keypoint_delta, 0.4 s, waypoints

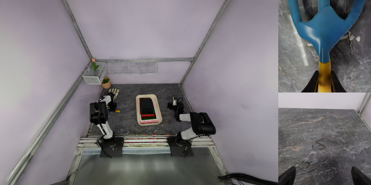R 379 800 492, 4 43 90, 100 -4 -3, 92. L -283 848 417, 1 100 -5, 8 5 100, 17. Camera 879, 0 78 63, 100 0 0

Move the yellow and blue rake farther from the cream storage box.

R500500500 L491508499495498491501501525
